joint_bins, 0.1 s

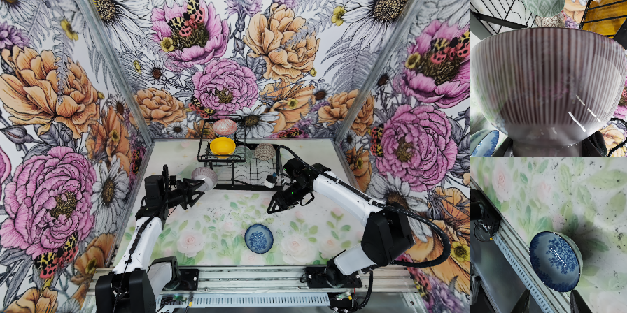R joints 26 89 68 -63 -40 -2, 210 -82 160, -21 61 -76, 42 -65 -64, 33. L joints 7 60 33 -6 57 -72, 284 198 209, 55 -78 -30, 33 -12 93, 48. Camera -129 70 892, 64 -1 -77, -1 -100 0

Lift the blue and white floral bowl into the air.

136 123 118 140 138 124 93 136 146 145 113 132 123 40
